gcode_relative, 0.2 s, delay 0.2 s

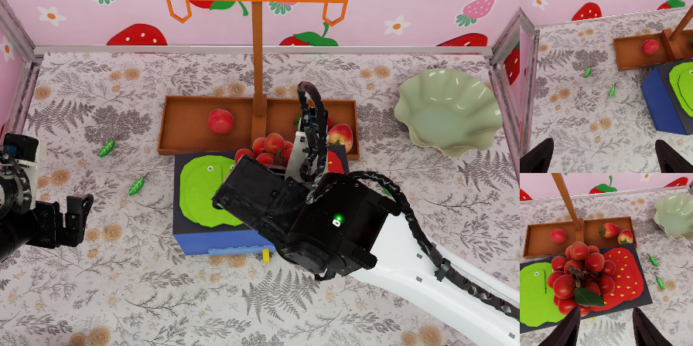R 265 -62 297, 68 -10 -72, -14 -99 1, 51. L 253 305 263, 70 -11 -71, -17 -99 -1, 96. Camera 5 -6 867, 43 1 -90, 0 -100 -1

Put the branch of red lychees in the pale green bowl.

T1 G91 G1 X-0.9 Y11.3 Z-3.8 A-0.6 B-1.3 C0.1 S50.1
